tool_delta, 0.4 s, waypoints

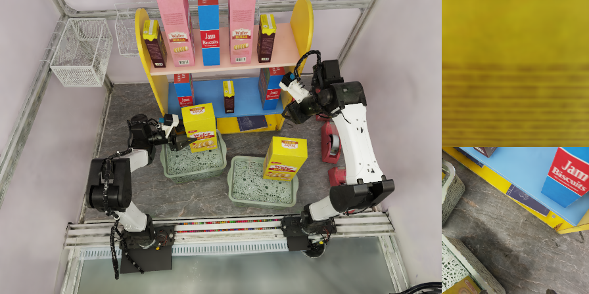R 217 682 492, -39 84 39, 76 5 65, 39. L -120 792 481, 98 4 19, 19 -2 -98, 57. Camera 992, -1 88 47, 100 2 0

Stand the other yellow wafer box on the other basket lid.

R462553504490495517501 L494499503500500501489
